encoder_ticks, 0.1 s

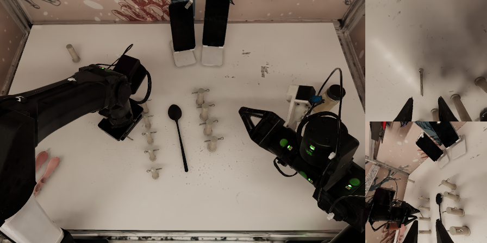R joints 35 57 22 18 0 58, 280 -107 191, 77 55 -31, 10 -58 -81, 24. L joints -22 105 67 -49 -4 -79, 310 191 42, 7 6 -100, 83 -56 2, 32. Camera 9 30 700, 44 1 -90, 1 -100 -1
2441,2701,2303,2249,2043,2703,24,1793,3245,2812,1494,2003,1154,32

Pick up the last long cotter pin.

2441,2701,2303,2249,2043,2703,25,1795,3247,2815,1479,2003,1151,33
